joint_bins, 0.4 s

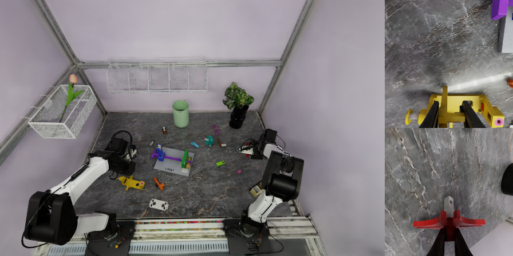R joints -22 101 57 -18 -19 -106, 392 -406 46, 54 12 -83, 84 -5 54, 15. L joints -9 76 48 -48 0 6, 259 259 79, 24 -6 -97, -26 -97 0, 27. Camera -117 -55 878, 63 -1 -77, -2 -100 0

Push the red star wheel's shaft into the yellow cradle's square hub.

128 118 139 107 128 127 0 128 128 128 128 128 128 1
